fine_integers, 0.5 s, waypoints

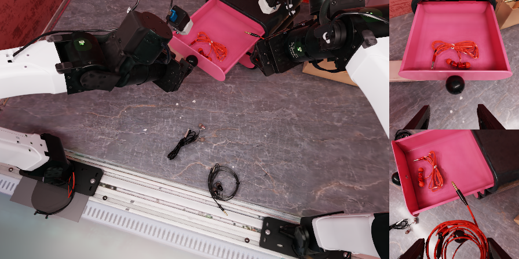R 322 -110 228, 40 43 -81, 72 -70 -2, 66. L 274 73 188, 69 -31 -65, -42 -91 0, 52. Camera -89 -65 704, 39 11 -92, 27 -96 0
32205,-11002,22812,-25478,-10697,-8224,6580,27366,7268,18795,26468,-5807,12098,5159

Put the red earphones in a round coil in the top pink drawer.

39933,-1811,24672,-25491,-10684,-8431,4799,27379,7268,18776,26480,-5787,12067,5190
